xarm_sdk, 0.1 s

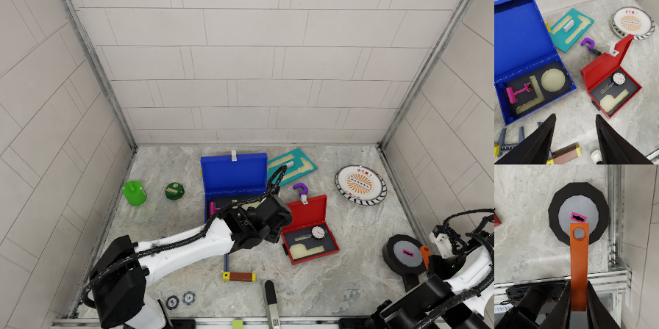R 117 -458 136, 20 -3 -98, -13 -99 0, 18. L 266 -3 171, 59 -27 -76, -41 -91 1, 57. Camera -122 66 886, 65 -1 -76, -1 -100 1
right.set_servo_cartesian([117.3, -457.7, 135.7, -180.0, -11.8, -7.3])
right.set_gripper_position(169)
left.set_servo_cartesian([266.3, -3.2, 171.5, 179.2, -40.5, -23.8])
left.set_gripper_position(531)

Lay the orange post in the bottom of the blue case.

right.set_servo_cartesian([118.2, -458.7, 141.7, -180.6, -12.6, -7.1])
right.set_gripper_position(107)
left.set_servo_cartesian([266.3, -3.2, 171.5, 179.2, -40.4, -23.9])
left.set_gripper_position(529)
